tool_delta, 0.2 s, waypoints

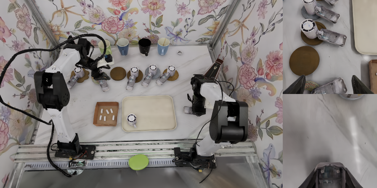R 322 833 369, 24 97 -8, -18 -4 -98, 42. L -188 739 566, 66 75 7, 10 0 -100, 71. Camera 878, 0 87 50, 100 0 0

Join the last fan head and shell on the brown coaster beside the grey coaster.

R497494485508497481458 L518522516506494496501
